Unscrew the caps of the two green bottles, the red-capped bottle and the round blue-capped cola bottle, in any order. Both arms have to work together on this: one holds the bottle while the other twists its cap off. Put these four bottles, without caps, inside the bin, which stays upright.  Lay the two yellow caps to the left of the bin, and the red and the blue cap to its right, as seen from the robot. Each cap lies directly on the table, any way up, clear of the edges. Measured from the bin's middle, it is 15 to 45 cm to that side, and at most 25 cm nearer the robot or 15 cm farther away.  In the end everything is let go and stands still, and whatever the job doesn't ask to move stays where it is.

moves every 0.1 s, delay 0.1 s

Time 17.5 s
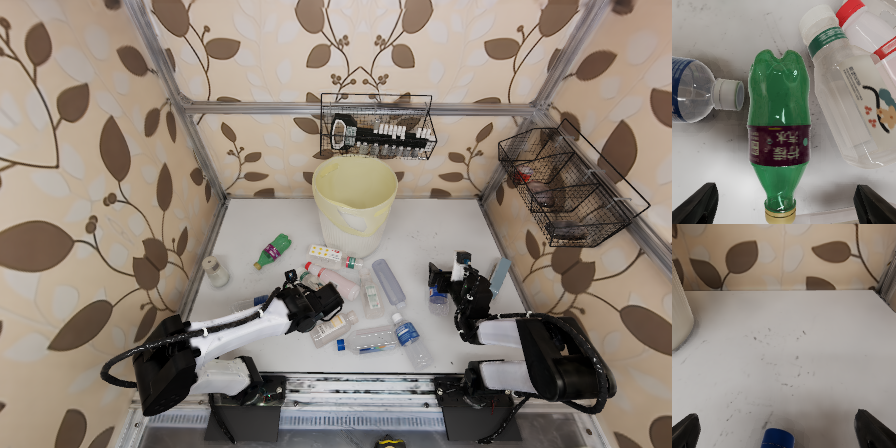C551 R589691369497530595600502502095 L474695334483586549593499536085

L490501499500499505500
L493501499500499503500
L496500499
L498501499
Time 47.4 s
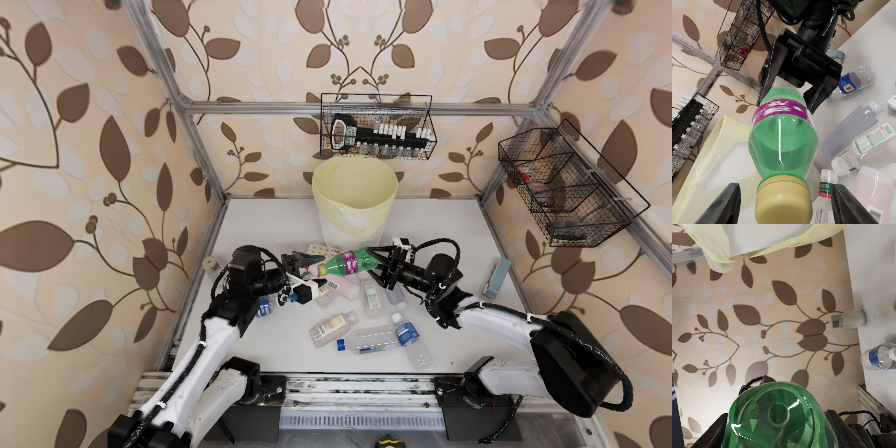C551 R519653352409494542487598485056 L493649339592517535508580441056

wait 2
L499500499
L498499498
L497497496
L496496494
L498497495
L498498497
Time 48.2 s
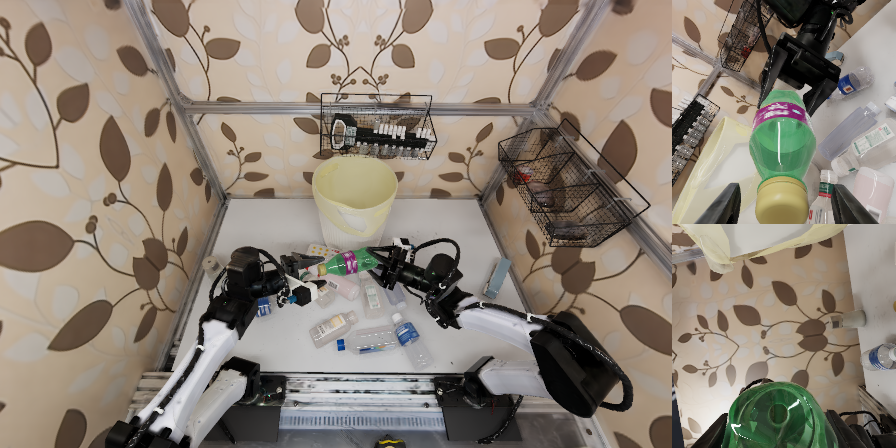C551 R519653352409494542487598485056 L493648337592517535508580441056

hold
L499499501
L500498501500500500460
L500498501500500500460
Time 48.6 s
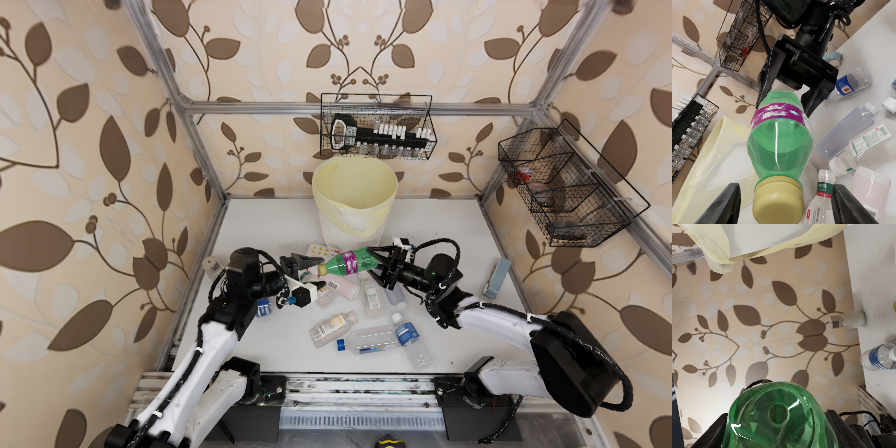C551 R519653352409494542487598485056 L493648337592517535507580440038

L500498501500500500476
R500497501 L500498500500501500486
R500497501 L500498500489499496486
R500497501 L500498500478497491486
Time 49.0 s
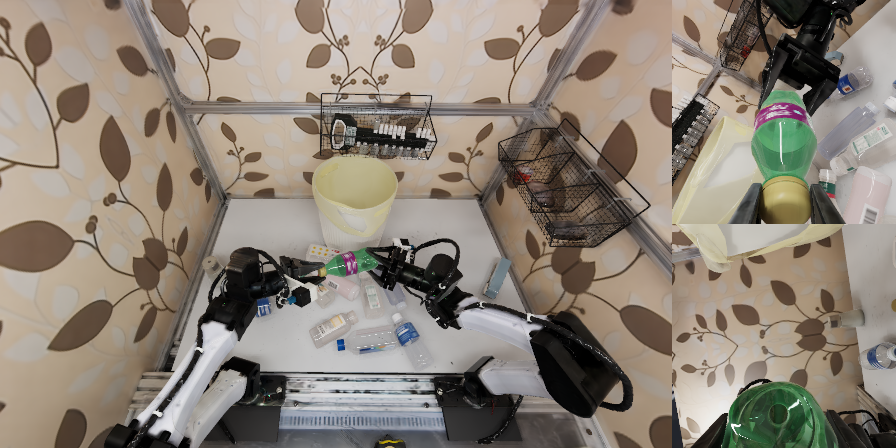C551 R519654351409495541488598485056 L493648337592517535508580440029

R500497501 L500498500458493484490
R500497500 L499499499442490478490
R500497500 L499499499431488474490
R500497500 L499499499426487471490
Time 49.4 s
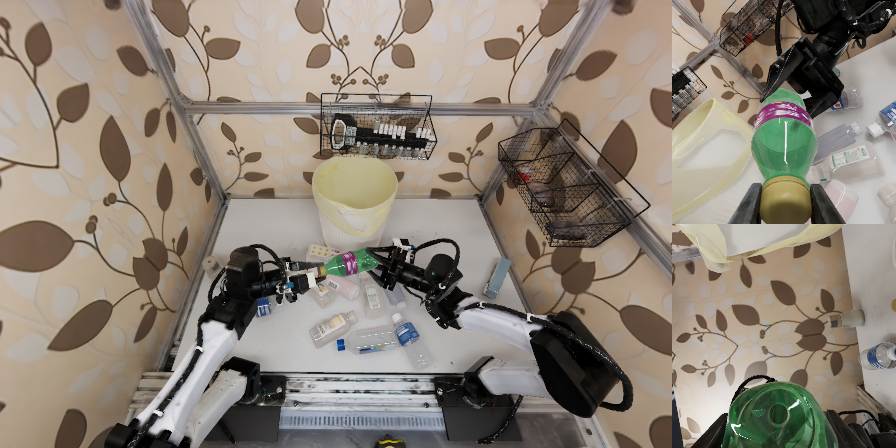C551 R518654351409495541488598485056 L493647337592518535524545414029

R500497501 L498499498423487470490
R500497501 L498499498422487470490
R500497501 L498499498422487470490
R500497501 L498499498422487470490
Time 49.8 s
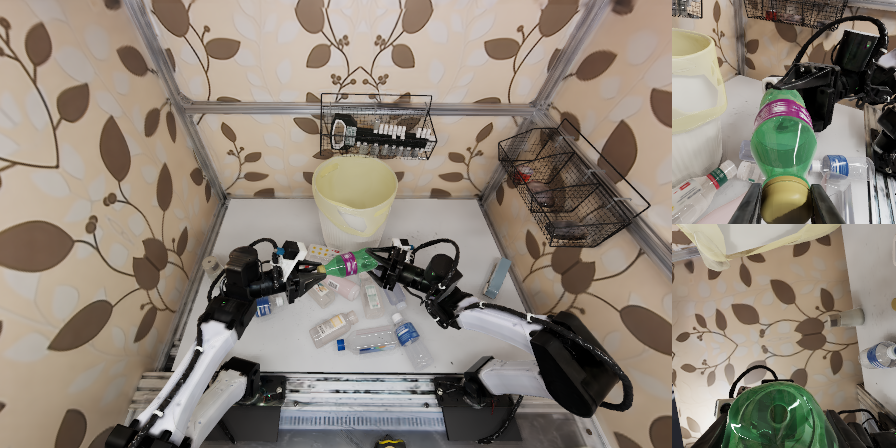C551 R518654351409495541488598485056 L492646337592518535539470413029

R500497501 L499499498423487470490
R500497501 L499499497423487470490
R500497500 L495498494434490475490
R500497500 L490498492446492479490
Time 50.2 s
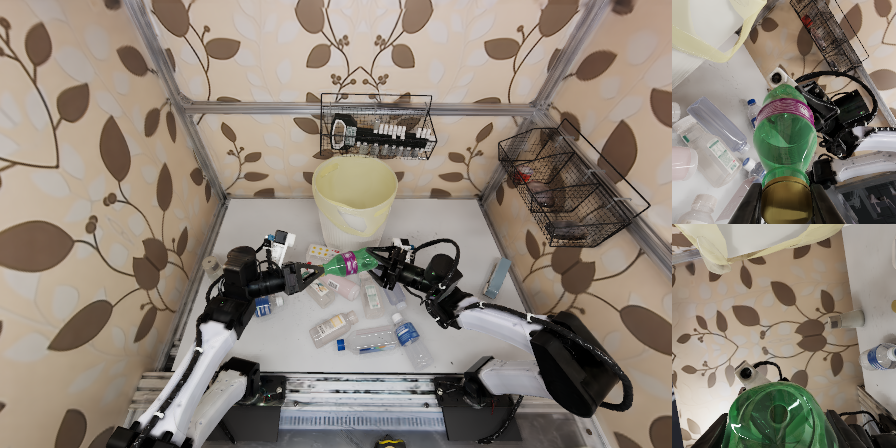C551 R519654352409495542488598485056 L491646338592518536532413462029

R500498500 L488496491465496486490
R499497500 L490496490479498491490
L496495492490501495490
L500494493496502497490
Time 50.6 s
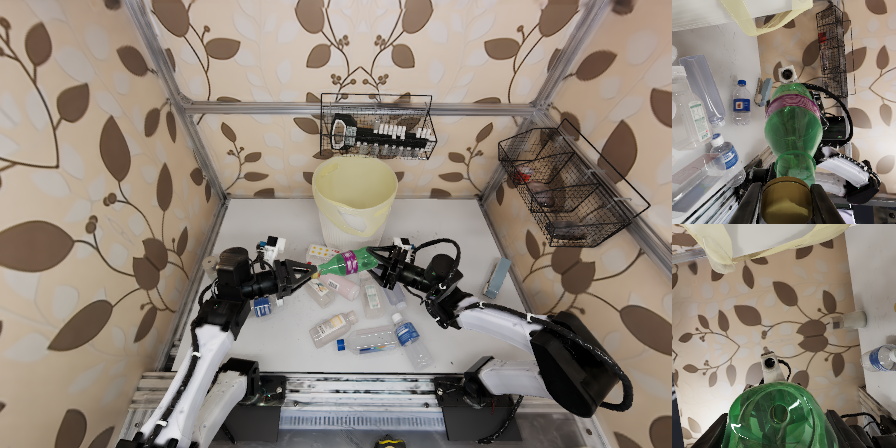C551 R519653352409494542487598486056 L487647337591519536524403492029

L501493495
L501493497
L501493498
L500492498
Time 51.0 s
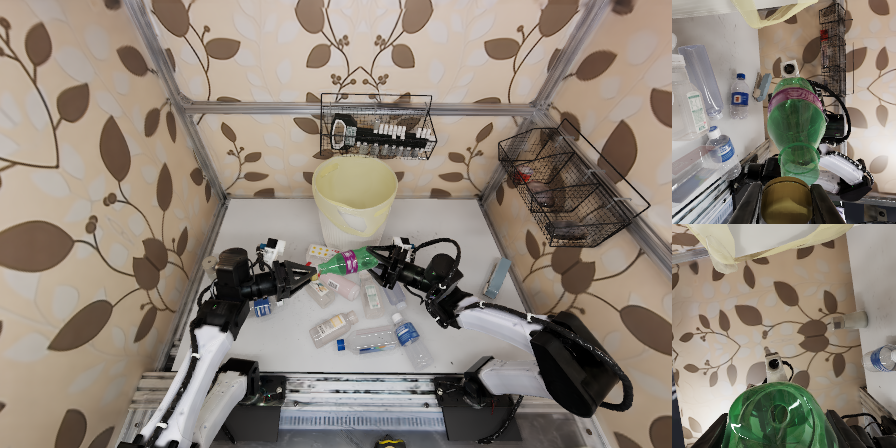C551 R519652352409493542487598486056 L487647336592519534523403494029

R500502499 L500493499
R500502499 L500495499
R500502499 L500498500
R500502499 L500499500
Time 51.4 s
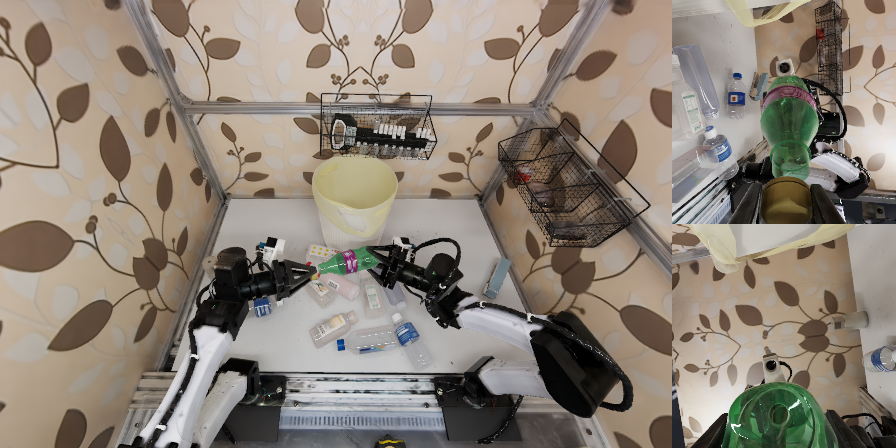C551 R519652352409493542487598487056 L487645336592518534522403493029

R500502499
R500502499
R500501499 L496500500
R500500500501500500490 L493500499
R499489511505504498490 L486511514498496509490
R498478523510508497490 L482523527495493517490
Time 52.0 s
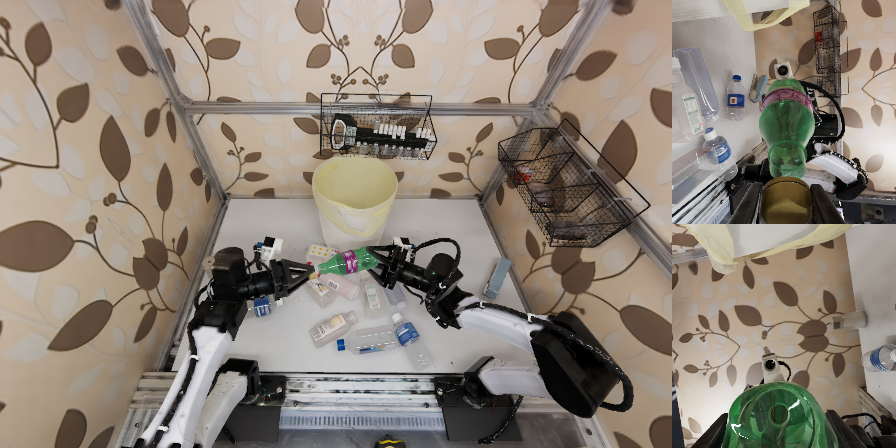C551 R519652352409494542487598486056 L485644336591518536522403492029

R500455538521514494490 L477541545493493530490
R504441549530521490490 L474563557489493540490
R510439557535527484490 L469575558490500550490
R514444561536531480490 L465579554492507556490
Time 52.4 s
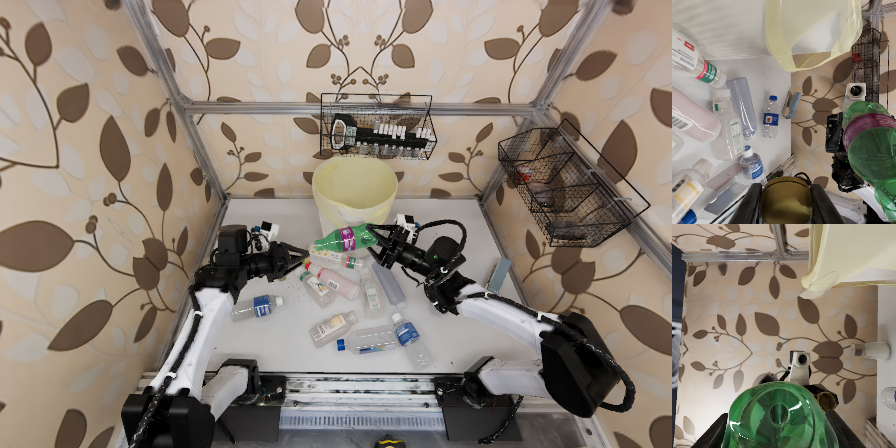C551 R518630363416482551489598516056 L479655356579547539550413503029

R515459570532535469490 L461576548495519559490
R515470577529538460490 L459576543495528560490
R507497584520534447490 L456578539492538560490
R500522588511530436490 L454578534490545559490
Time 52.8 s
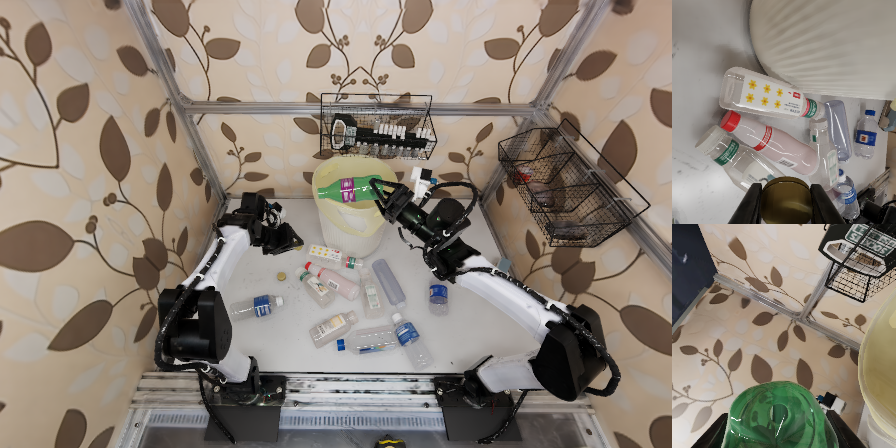C551 R522608383431480570524584548056 L470676378549583526587451491029

R488551585502520431490 L454574529488550555490
R480573578495511429490 L455571523486553551490
R476589567494502430490 L464567506486542539490
R475595559495495432490 L473563492487530528490
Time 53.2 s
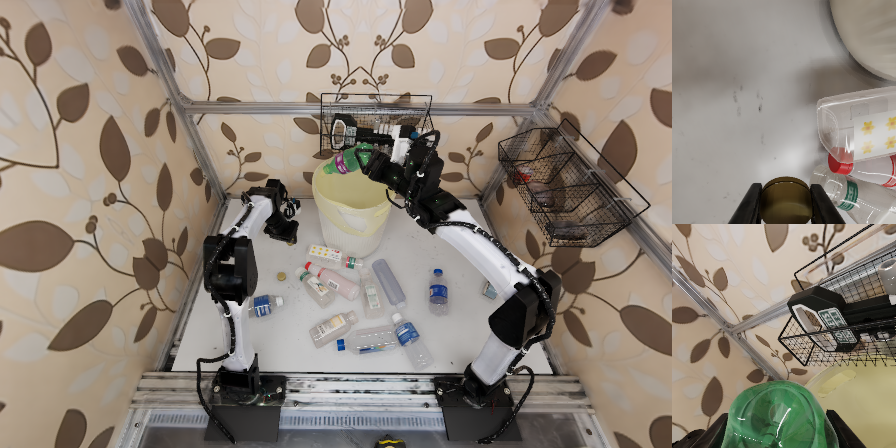C551 R515612409442512580573550546056 L460697395513599509588492453029

R482606544496490433490 L481553481489518517490
R489611533497487434490 L487545482491511511490
R497609515494486440490 L492537485493507507490
R501600504493485447490 L494531487493505506490
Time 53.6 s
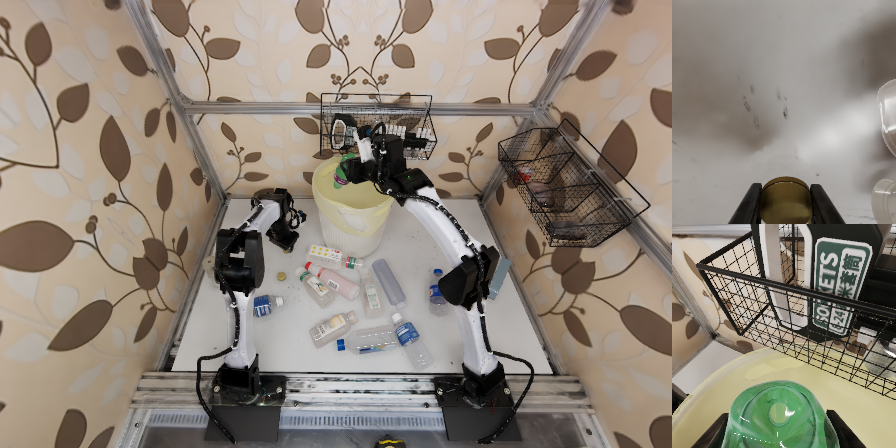C551 R510637424451544575585502553056 L456708393504600504582499442029

R503580494492487459490 L496524486493504505520
R503562490493488468490 L496520485493503505520
R502542491495492479490 L496518483492503505515
R501529494496495487490 L496518481491502505500
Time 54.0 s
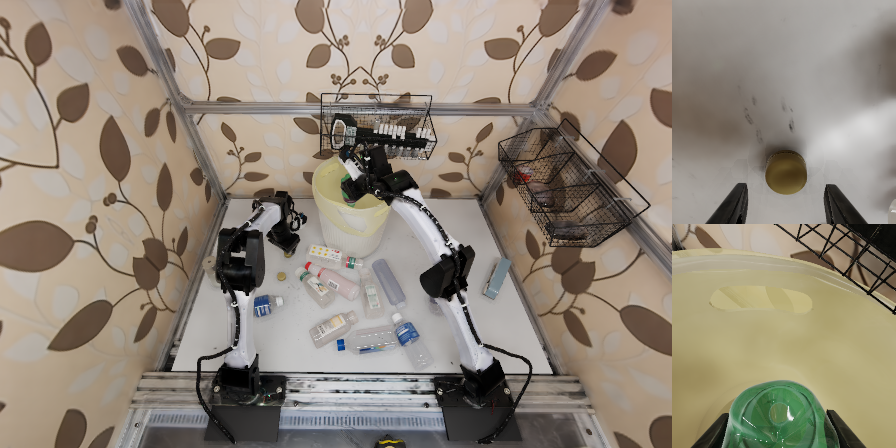C551 R511653423460562568575479563056 L456710394503600505581501441048

R499523497497497492523 L497509481491502505500
R498522498497498494523 L497500481491502504500
R497521499497499496519 L496480479491503503500
R497520499496499496500 L496461479492503502500
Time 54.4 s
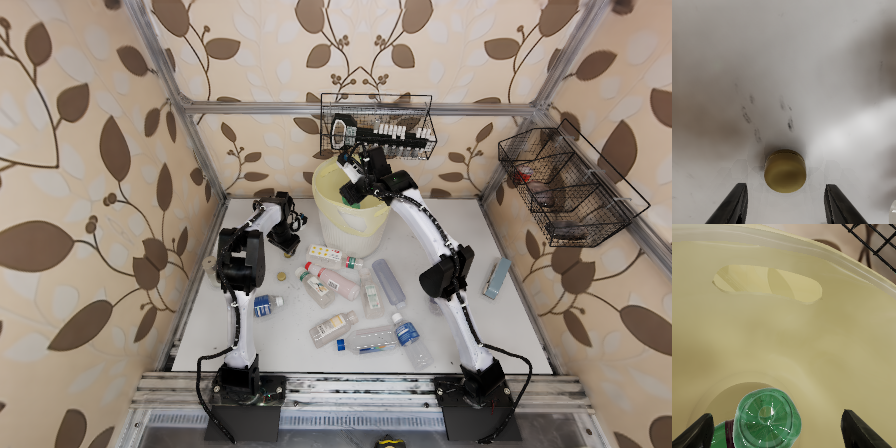C551 R512656422462565566572476565078 L456710393502600503581500441048

R497513499498499498500 L498447462493513500500
R497507500 L499440442494522498500
R498508499 L515445423494539498526
R500498500 L530453418494553499526
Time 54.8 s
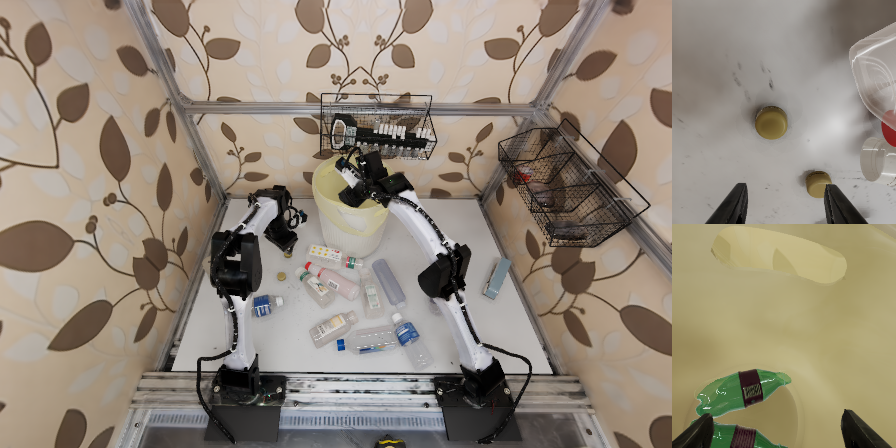C551 R511661422463568563571476566078 L455694383503600502570499429059

R500491501 L554470428496562501514
R500491501 L569484438496566502500
R500492500 L575491449499563504500
R500493500 L573492456502559505500
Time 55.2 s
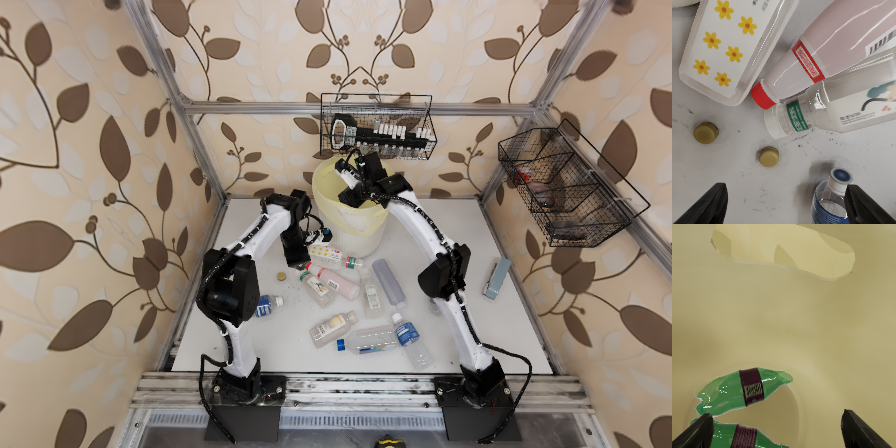C551 R511661422463567564571476566078 L477686366504600501513501401073

R501494500 L571494462504556505500
R501493499 L570496470505555504500
R501492499 L554508482505543503500
R501493499 L537525490503531505500
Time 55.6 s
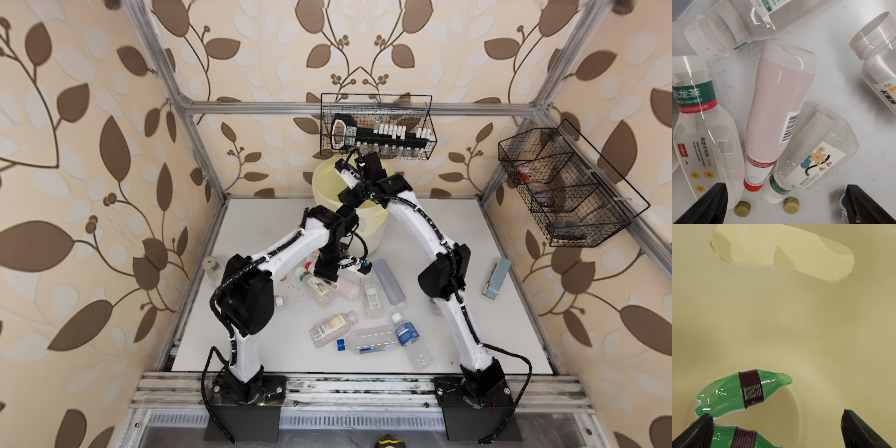C551 R511661422463567564571476566078 L503684355507600506457508410073

R501495499 L513532494500517506500
R501495499 L500531498499508506500
R501496499 L494520498499504505500
L494513498499503504500
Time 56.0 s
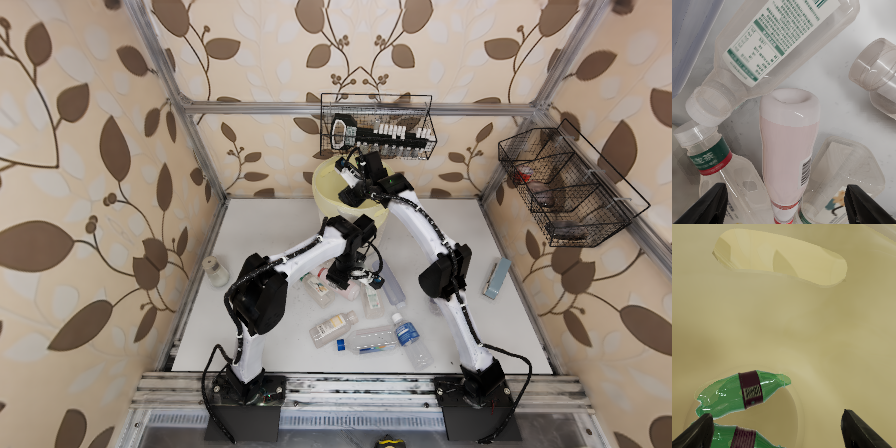C551 R511659422462566565571476566078 L508691354506600506445508417073

L494509497498502504500
R500503500 L493509495498501504500
R500502500 L492509494497501505500
R500503500 L492509493497501505500
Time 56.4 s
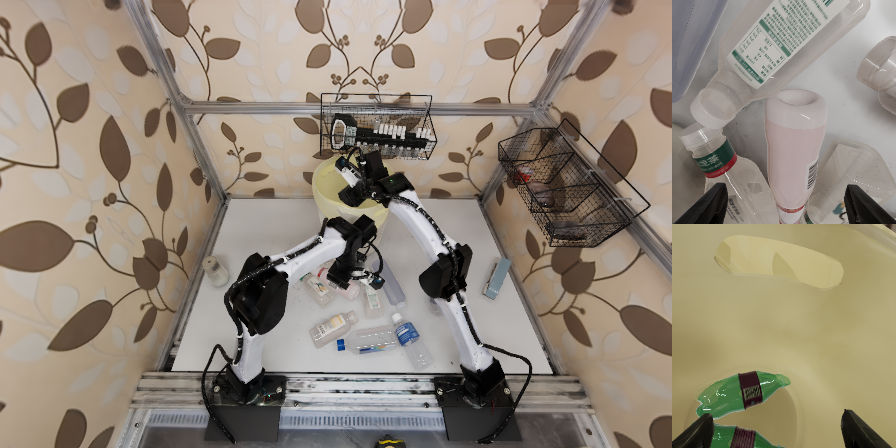C551 R511659422462566565571476566078 L508691355506600507445509417073

R500502500 L492507494497501505500
R500502500 L493506494497501504500
R500502500 L495504496498500503500
R500502500 L497502497
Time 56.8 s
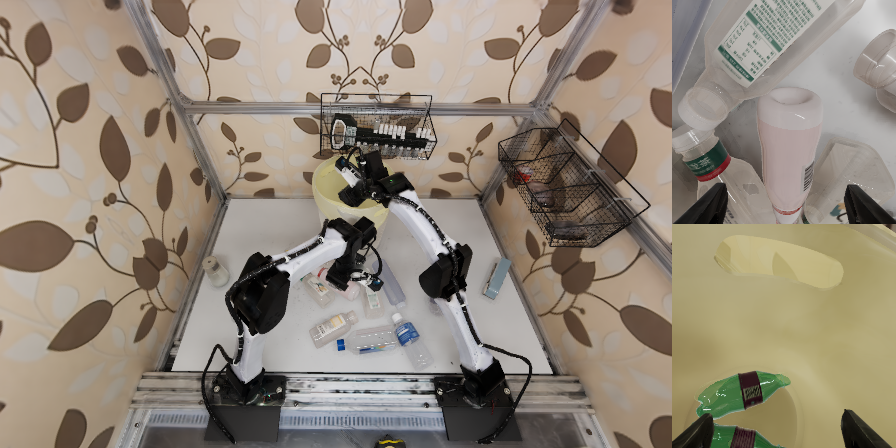C551 R511659422462566565571476566078 L507693354503600506444507418073

R500502500 L498501498
R500502500
R500503500
R500503500
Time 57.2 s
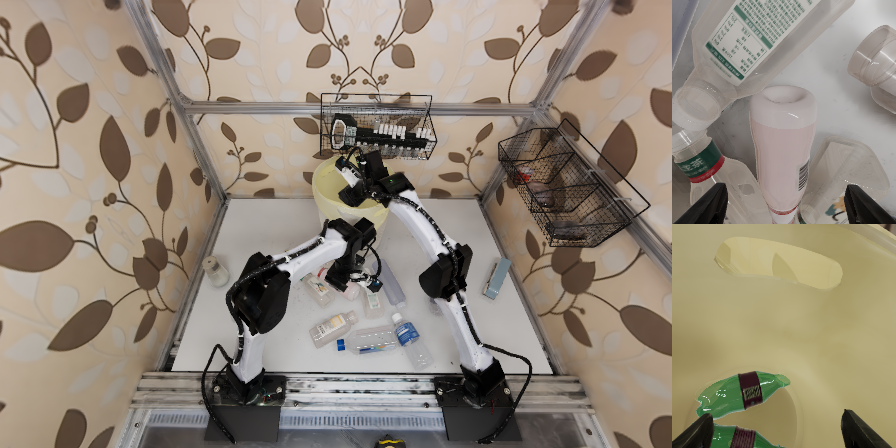C551 R511659422462566565571476566078 L506693354502600505444506418073

R500503500
R500503500
R500503500
R500503500
R500503500
R500503500
R500503500
R500503500
R500503500
R500503500
R500503500
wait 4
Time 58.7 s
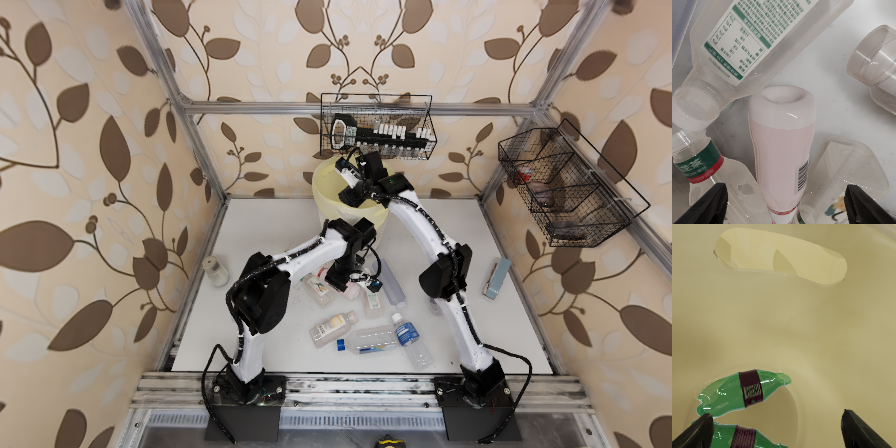C551 R511660422463567564571476566078 L506693354502600505444505418073

hold
R500498501 L501501500
R500497501 L502503500
R500496501 L505506500
R500496501 L508510501
L509513502
R500507501 L509515502500501499500
R500511501 L507520502
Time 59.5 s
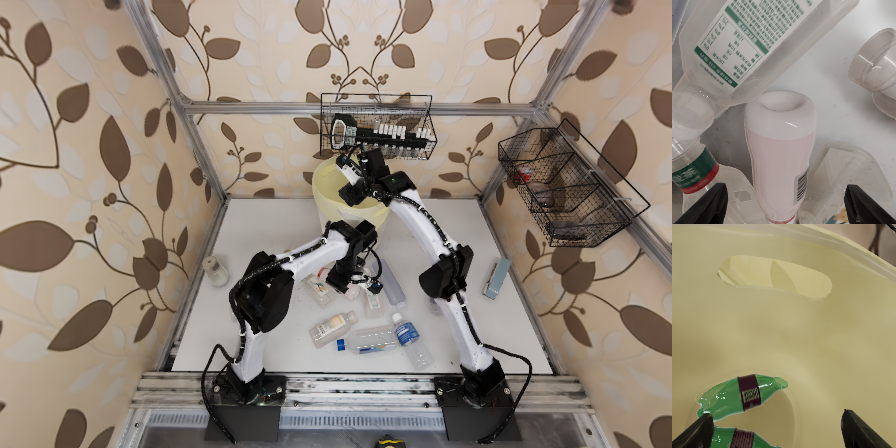C551 R511656422462565566572475565078 L507697353501600504444504417073

R500510501 L506525503
R500510501 L507529504
R500510501 L508530505
R500507501 L509525506502500497500
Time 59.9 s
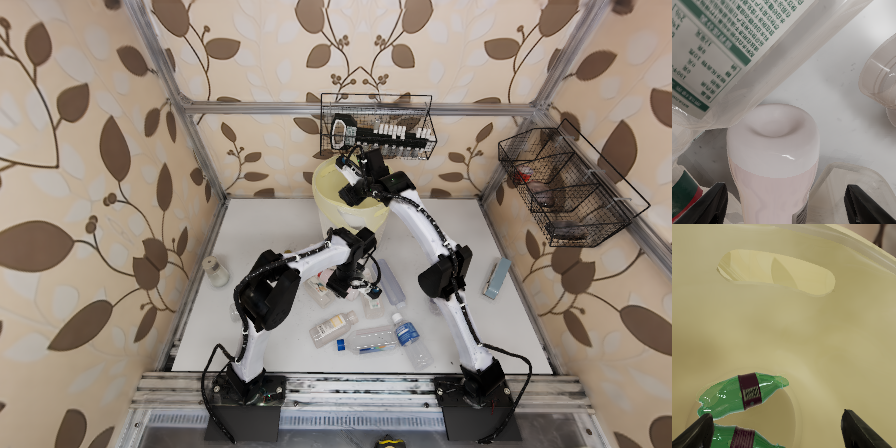C551 R511656422462565566571476566078 L507706353500600503444502417073

R500507501 L509520506502500497500
R500505501 L508511506502500497500
L507506505502500497500
R500494500 L506502503502500497500
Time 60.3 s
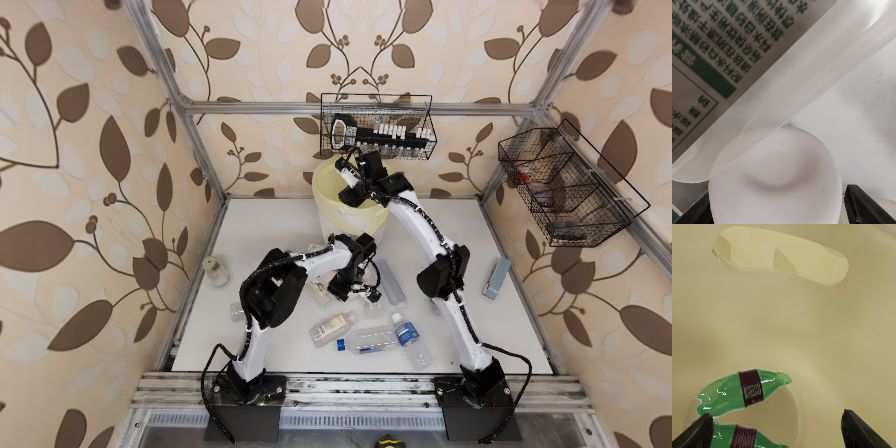C551 R511660422463567564571476566078 L507711354500600504444503417073

R500493500 L505501502
R500495500 L504500502
R500496500 L505499502
R500496500 L504499501
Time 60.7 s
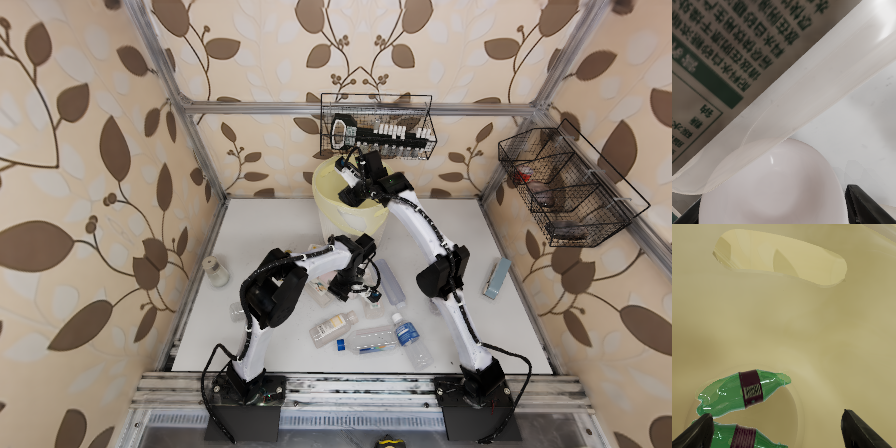C551 R511659422463567564571476566078 L508711354501600505444505417073

R500496500 L503499500
R500496500 L502499500
R500496500 L501499499500501500460
R500496500 L501498499500501500460
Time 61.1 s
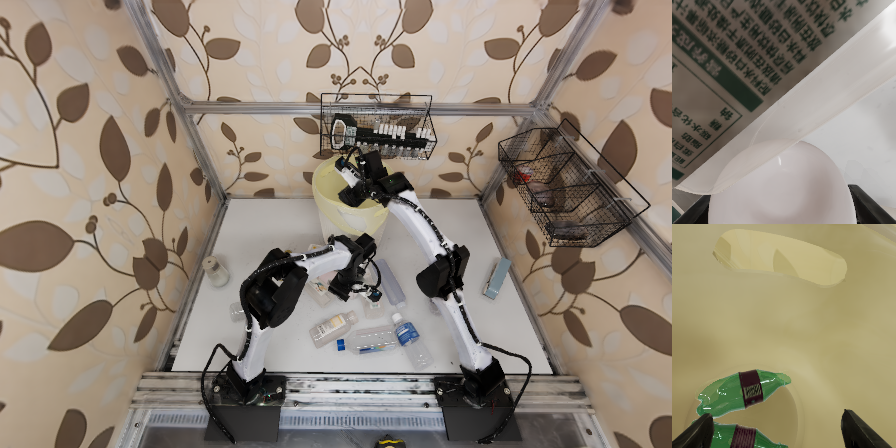C551 R511659422463567564571476566078 L508711355502600505444505417056

R500495500 L501498499500501500474
R500495500502501501500 L500498500500500500476
R500482500504502505500 L500497500500500500476
R500472500505503508500 L500497501500500500476
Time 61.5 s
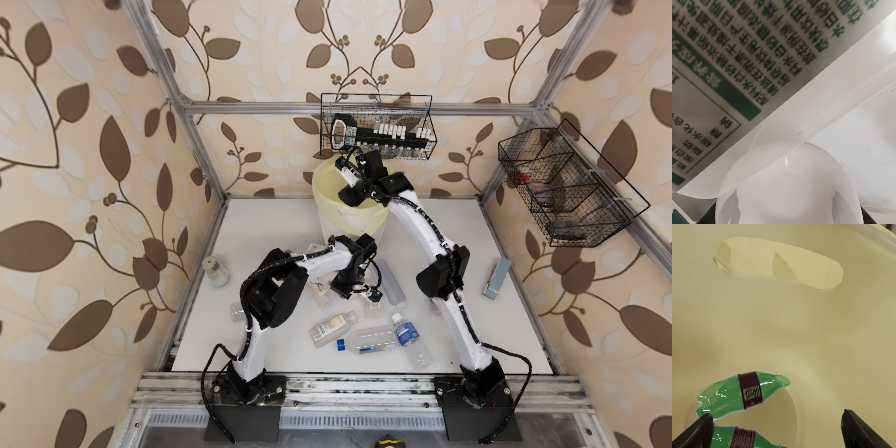C551 R511661422463568564571476566078 L509711354502600505444505418055

R500445500510505514500 L500493501
R501426498513506519500 L500489501
R510414486510507524500 L500481500
R517408476507507529500 L500473500
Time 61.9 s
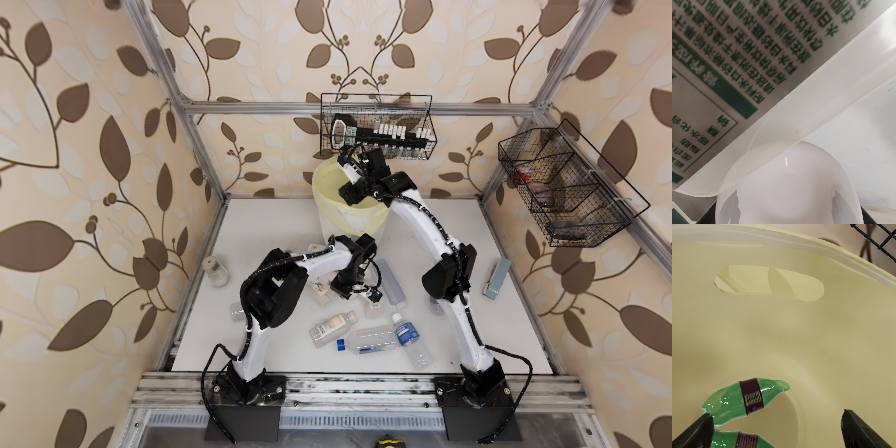C551 R512649421460559570576480561078 L509710354502600504444505418055

R527420458500504530500 L500465500
R534432445494502530500 L499458500
R537453434490499528500 L499450500
R534465428489496527500 L498445499
